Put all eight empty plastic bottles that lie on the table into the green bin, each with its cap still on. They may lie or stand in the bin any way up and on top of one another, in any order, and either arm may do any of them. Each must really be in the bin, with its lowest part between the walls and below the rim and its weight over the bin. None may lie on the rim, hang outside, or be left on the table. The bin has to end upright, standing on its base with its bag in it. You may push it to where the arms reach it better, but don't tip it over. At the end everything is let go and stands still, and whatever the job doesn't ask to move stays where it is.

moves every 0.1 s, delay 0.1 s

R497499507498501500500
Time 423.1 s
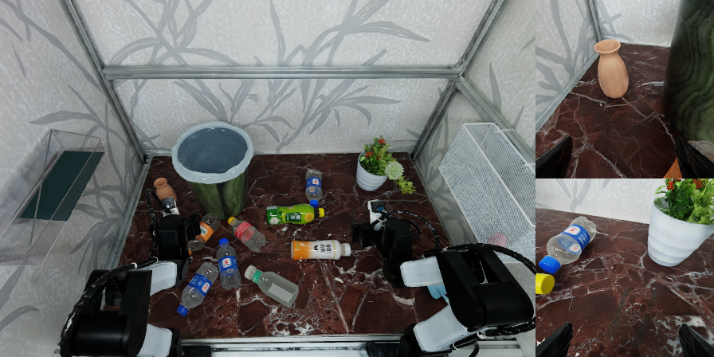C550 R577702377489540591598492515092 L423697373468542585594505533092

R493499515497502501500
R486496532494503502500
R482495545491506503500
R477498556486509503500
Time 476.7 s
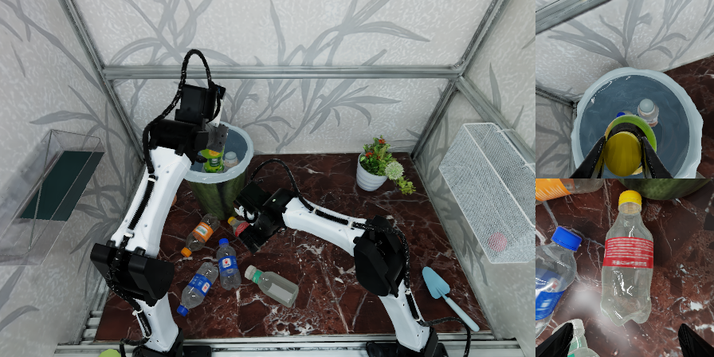C550 R490702359477595521568500573090 L458634401499564577596523483031

R497520504501503500500 L498580518476484477500
R495532506500504500500 L502562513482485479500
R493540509501504500500 L504549509487485480500
R493542510501504499500 L505536503492488484500
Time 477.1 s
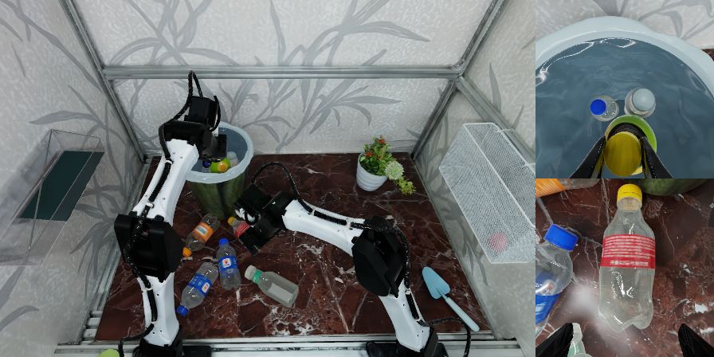C550 R489705360476595522569501572090 L457659409504580560600498496031

R495547508500503498500 L504530500496490488500
R497542507499502497500 L502528498497494493500
R498534506499502498500 L500523497498497496500
R498527505 L501512496
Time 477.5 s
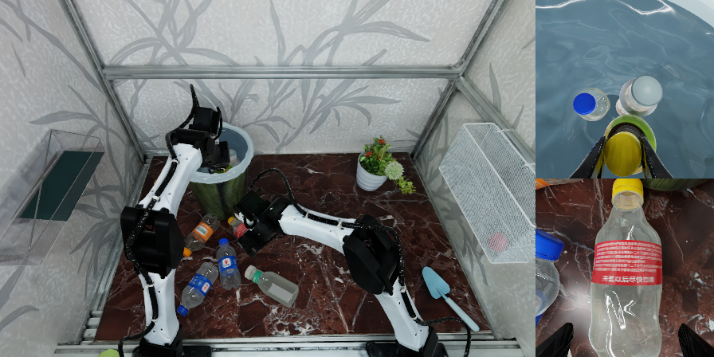C550 R488712361476594523570501571090 L457670410506582556599488507031

R499525504 L502507495
R500525502499501497488 L502502494
R501525501498501496488 L501499494
R502525501498501496492 L501497493
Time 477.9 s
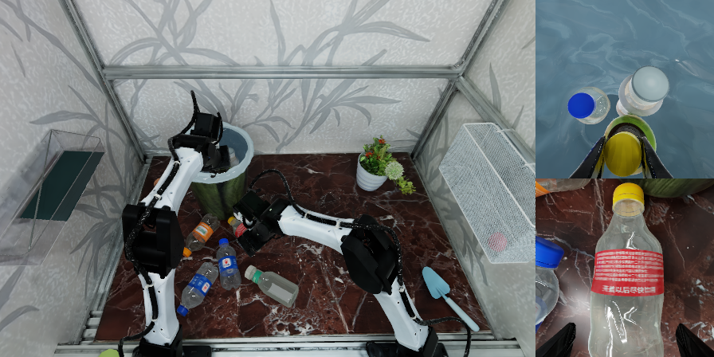C550 R487713362474594524570501571083 L457675411506582556599487508031

R503524501498502496500 L501496492
R502523501498501497476 L501496491500500499514
R502522501498501497476 L501496491499500499514
R502519501498501497487 L500496491499500499509
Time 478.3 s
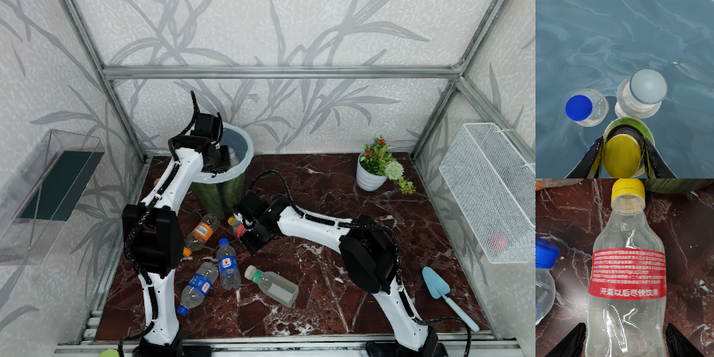C550 R487714362475594523570501571068 L458675412507582557599486508035

R503517499498501497493 L499493492
R504517497498501496460 L499484492
R506516496497501496460 L499477494
R508506494497500496460 L498463498500499496500
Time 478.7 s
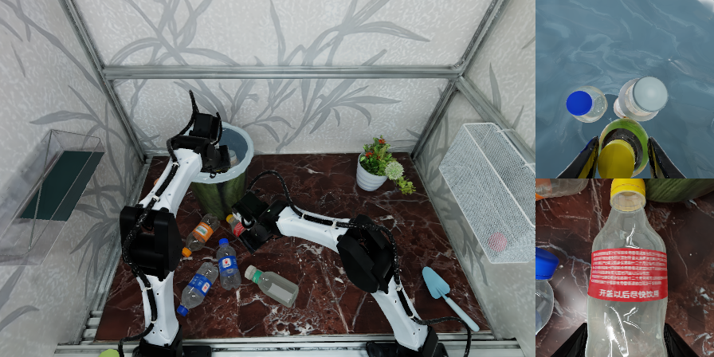C550 R485715364473593525571501571062 L458673410508582557599485508044

R510495493497499496490 L496450502502497492500
R508484484501493500490 L490445497504494487500
R506472476504488504490 L482451492503491483500
R497450471511484511490 L481457475500491482500
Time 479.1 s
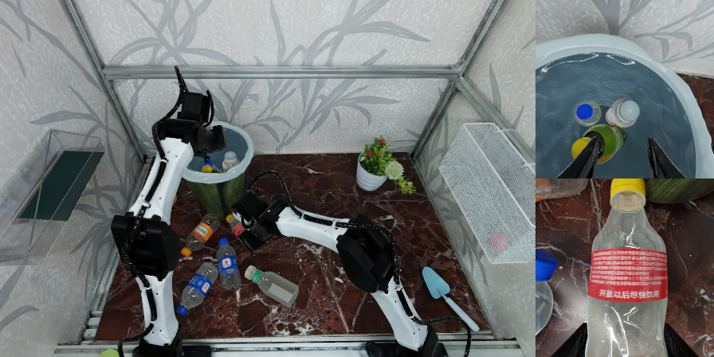C550 R486715363473593526570501571062 L457652411514574566596475508044

R484426471516481517490 L485446462502491482500
R465402482524482525490 L497434447505495484521
R451381496530484532490 L505431438505498486521
R451372509534489535490 L513442433503501489512
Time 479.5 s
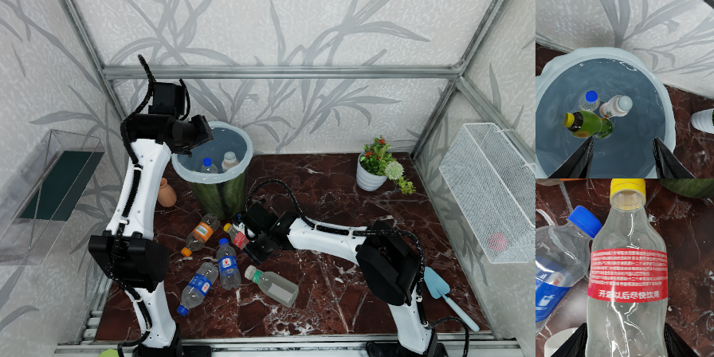C550 R486707353464589529559498581062 L451634400519568571590459516058

R457373517535493535490 L516456434499504490500
R470381528536497533490 L519470442497506492500
R480385537537501532490 L519476449497507493500
R493386546538502533490 L515487461497505494500
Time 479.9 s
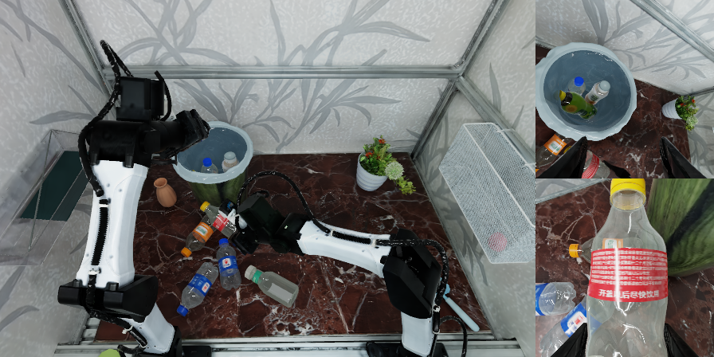C550 R474685356442568545554491584062 L455615379527561575585449510064

R505383554540502534490 L512493472497504496500
R515384550539500532490 L508499484497503497500
R518383540539497530490 L507504493496503499500
R513387522535495527490 L505507500496502499500
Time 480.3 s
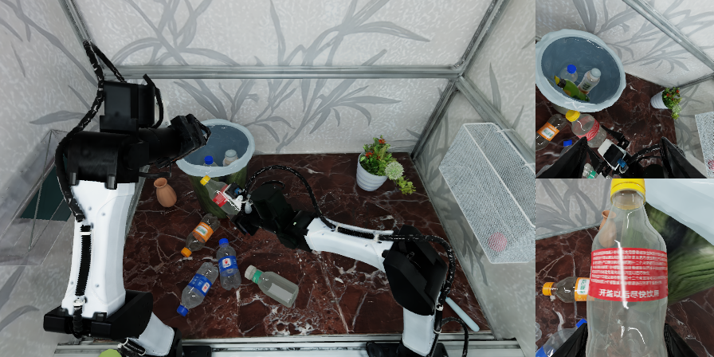C550 R475675371433545559557481580062 L458609368533558574583445506064

R508391510532494524490 L504507503497502500500
R506401502527495521490 L504506504
R506410499523496518490 L503506505
R507421496519496516490 L503506505
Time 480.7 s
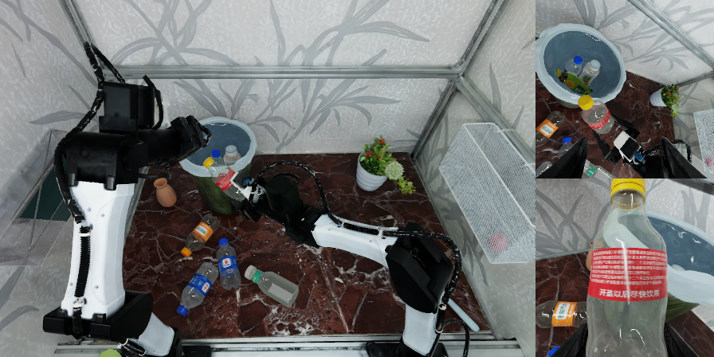C550 R476665377428528563558474578062 L459609368534559574583444506064

R507427494516497514490 L503506505
R508431494514497513490 L503506505
R508432494514498513490 L502505505
R508432494513498513490 L501505505
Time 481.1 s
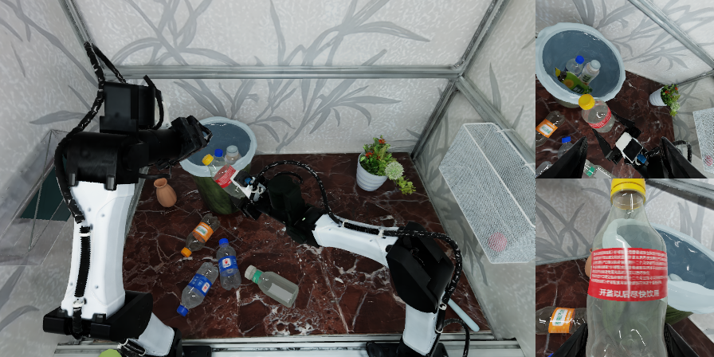C550 R475662377426524563557472577062 L459609368534559573583444506064

R508432494513498513490 L501505505
R508436494512499512490 L500503503
R506447495510499510490
R503466496507499507490 L500498499
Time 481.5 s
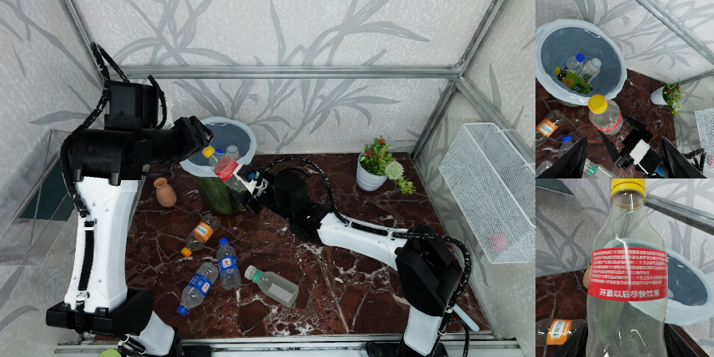C550 R477652376424514563558471576062 L460611369534560572583445507064

R501485499503500503490 L500498499
L500498499
R499504501
R500504501
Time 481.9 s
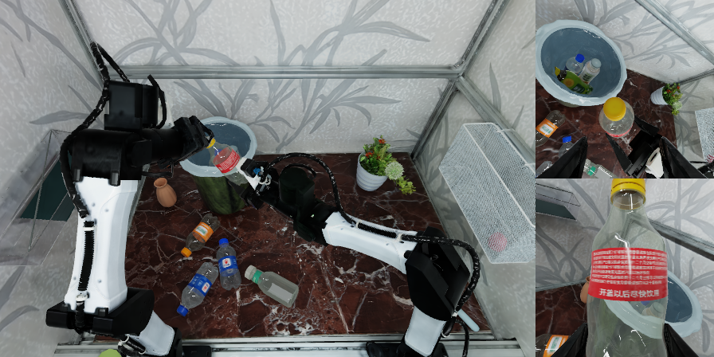C550 R477644375423507563559470575062 L460611369535560572583445506064

R499504501
R499503501
R499503501
R499504501
R499503501
R499502501
R499502501
hold
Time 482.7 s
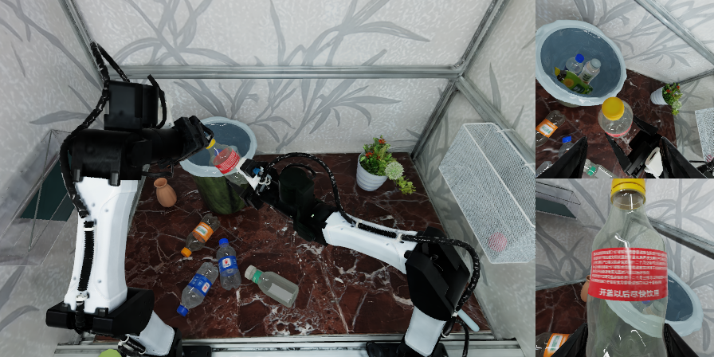C550 R477645376423507563559470575062 L460611369535560572583445506064

R499502500
R499502500
R499502500
R499502500 L499505505
L499510510
R499502500 L499517517
R499502500 L499518522
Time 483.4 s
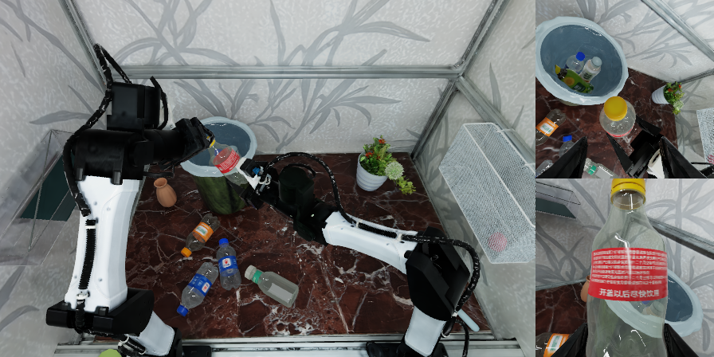C550 R477645376423508563559470575062 L460613369534561571583445507064

L501513524504499499500
R500502501 L503508523505500499500
R500502501 L504502520506500499500
L503501519505499499500
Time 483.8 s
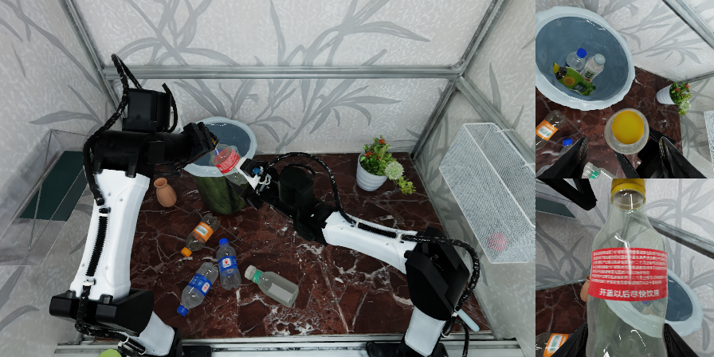C550 R477645376423508563559470575062 L460621375534563569583446508064

L503503516504499499500
L503505514
L503506513
L502505512
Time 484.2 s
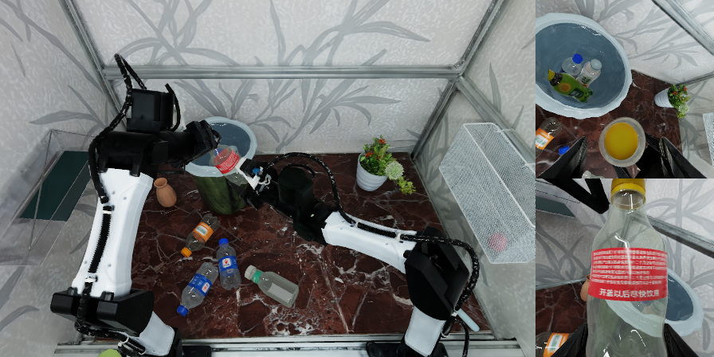C550 R477645376423508563559470575062 L462621378535561571583445506064

L501504510501499499482
L500505509500498500482
R500500500500500500504 L500505509500498500490
L500505509
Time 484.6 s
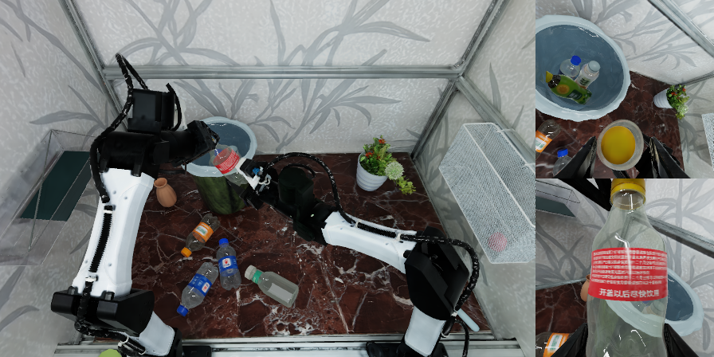C550 R477645376423508563559470575062 L462621379536560571583445505048

L499505509500498499477
L499505508500499499477
L499504505500499500487
L501501503
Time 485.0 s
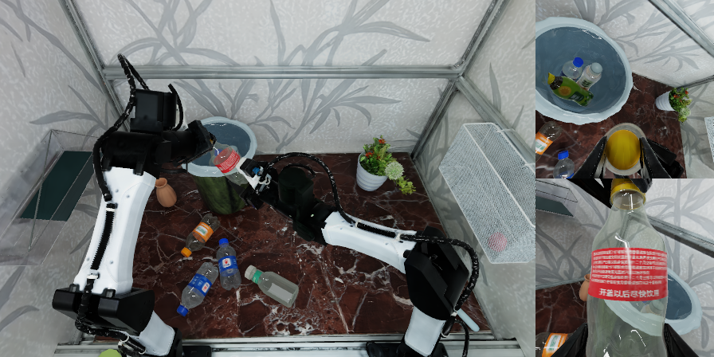C550 R477645376424508564560470574062 L462622380534561572583445507029

R499498498501498500530 L500501502500500499472
R499498498501499500530 L501500502500500499472
R499498498501499500519 L501500501500500499472
R499498499
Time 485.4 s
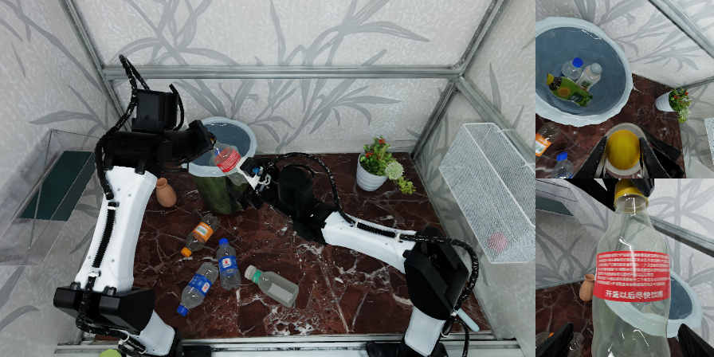C550 R477646376424508564560470575090 L462623381534560572583445507028

R508498493 L500498497
R516498486 L500498497
R534498473498501500500 L500498497
R550494462496502500500 L500497497
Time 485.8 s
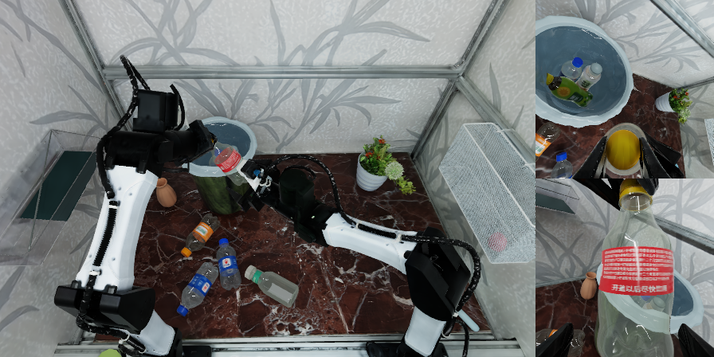C550 R479648374424510564559470575090 L462623382534561572583445508028

R567490461492507501500 L495493500503502501490
R578494466487511500500 L489489503505503502490
R585510476482515498500 L485482505508503503490
R588528482479517496500 L482475508511502504490
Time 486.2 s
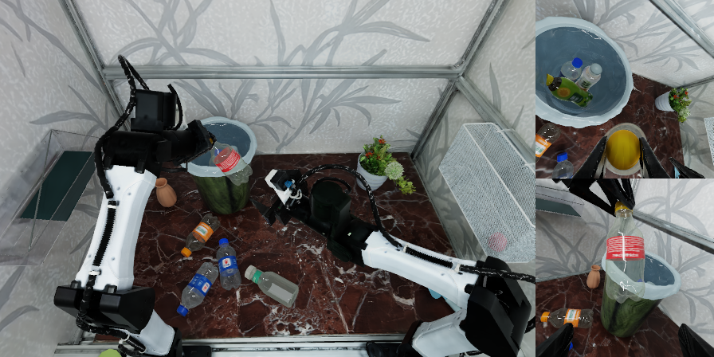C550 R498641362425511566562475574090 L460622382535560572583445506028

R588542485476518495500 L489475510511502502490
R588548484475518494500 L495480512509502501490
R587547483476519495500 L500488512506502500490
R586547480476519496500 L501492512504502500490
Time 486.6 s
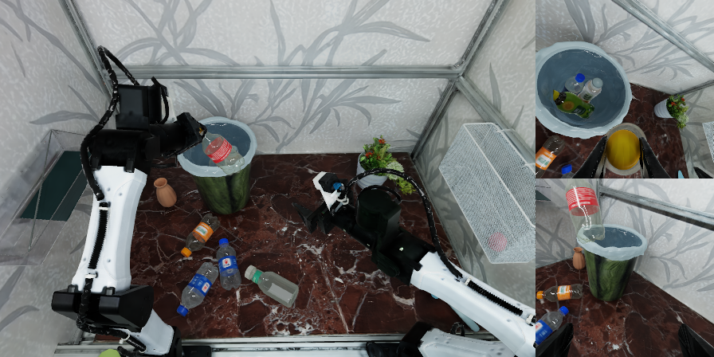C550 R526644358439522576575485565090 L457616384534554577584445501028

R583549477477519496500 L500495510503501500490
R581552475476518497500 L499495507
R578553473476519497500 L499495505
R575553471476519498500 L498495504
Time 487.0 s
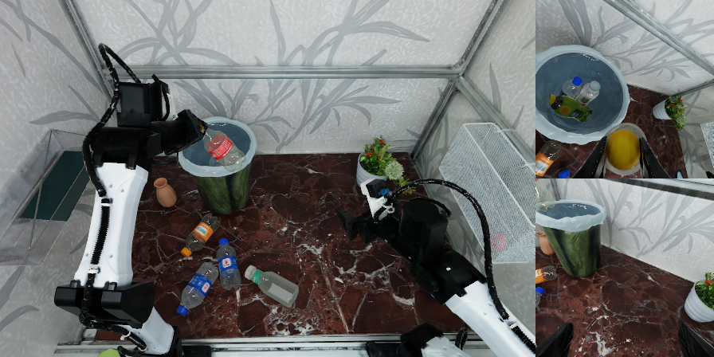C550 R554650354458533584588492547090 L457616385535553577583445500028

R562550472478516499500 L498496504
R551548473479514500500 L498496504
R532542477482508500500 L499496503
R520536481485505500500 L500497503
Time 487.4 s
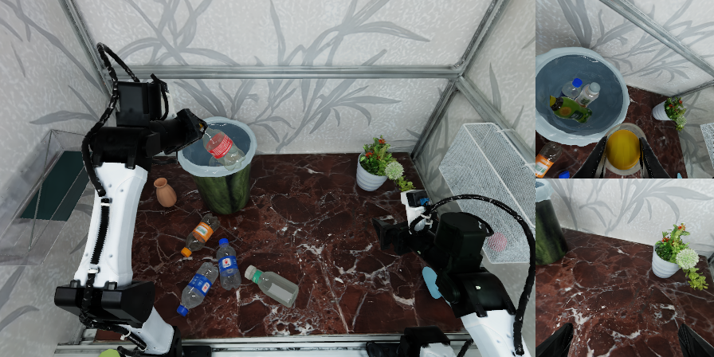C550 R577656348477544587596497526090 L457615386535552578583445500028

R510531485488502500500
R506526487490501500500
R503522490492500500500
R501520492493499500500
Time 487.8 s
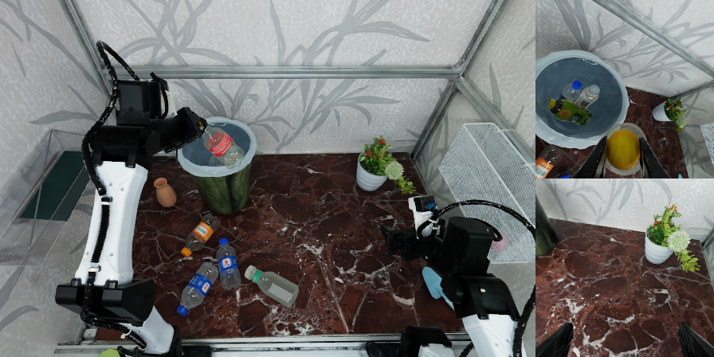C550 R581660346481549585597498522090 L457615386535551578583445499028

R500518493494499500500
R500518493494499501500
R500518493494500501500
R500518493494500501500
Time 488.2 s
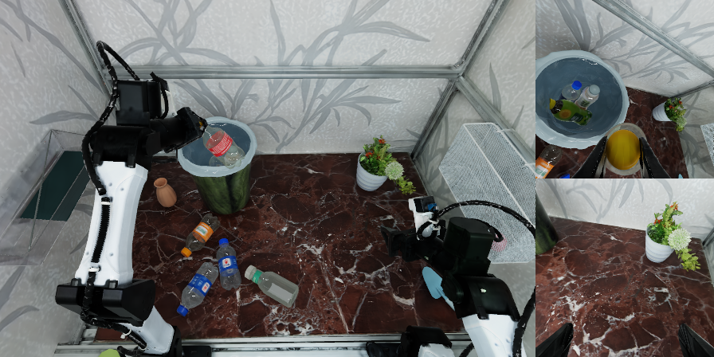C550 R581661345481550584597499523090 L457615386535551578584445499028

R499515494495500500500
R500509496497500500500
R500504498
hold
